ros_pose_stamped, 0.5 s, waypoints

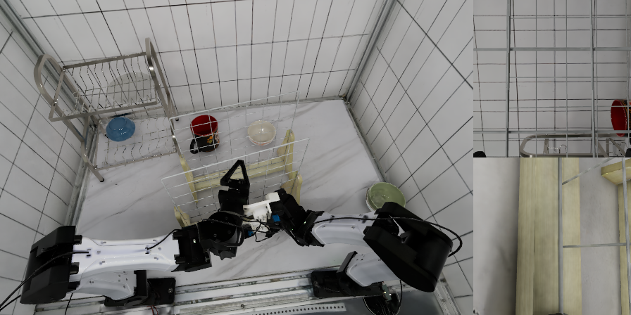R 212 -37 41, 38 66 -65, 75 19 63, 0. L 219 -5 303, 97 -24 0, 0 1 -100, 88. Camera -100 0 864, 55 0 -83, -4 -100 -3
right_pose: {position: {x: 0.2119, y: -0.0369, z: 0.0407}, orientation: {x: -0.480, y: -0.772, z: -0.416, w: 0.014}}
right_gripper: {position: 0.0000}
left_pose: {position: {x: 0.2190, y: -0.0046, z: 0.3031}, orientation: {x: -0.435, y: 0.557, z: -0.554, w: 0.439}}
left_gripper: {position: 0.0881}

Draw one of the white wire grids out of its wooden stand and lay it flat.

right_pose: {position: {x: 0.2090, y: -0.0421, z: 0.0314}, orientation: {x: -0.483, y: -0.775, z: -0.408, w: 0.014}}
left_pose: {position: {x: 0.2191, y: -0.0003, z: 0.3066}, orientation: {x: -0.434, y: 0.558, z: -0.554, w: 0.440}}
left_gripper: {position: 0.0879}
